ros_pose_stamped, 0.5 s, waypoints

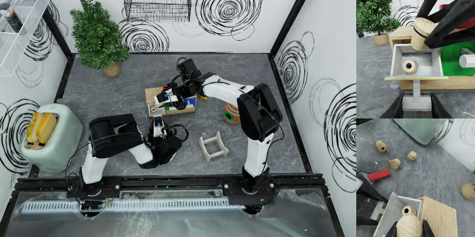R 316 50 140, -3 81 -59, 82 36 44, 31. L 274 62 60, 97 15 -18, 16 -99 1, 33. Camera -199 -8 881, 51 -2 -86, -2 -100 1
right_pose: {position: {x: 0.3157, y: 0.0498, z: 0.1396}, orientation: {x: -0.409, y: -0.792, z: -0.393, w: 0.224}}
right_gripper: {position: 0.0313}
left_pose: {position: {x: 0.2737, y: 0.0620, z: 0.0597}, orientation: {x: -0.767, y: -0.065, z: -0.637, w: 0.045}}
left_gripper: {position: 0.0333}

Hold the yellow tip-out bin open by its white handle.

right_pose: {position: {x: 0.3101, y: 0.0463, z: 0.1641}, orientation: {x: -0.416, y: -0.792, z: -0.383, w: 0.230}}
right_gripper: {position: 0.0410}
left_gripper: {position: 0.0267}
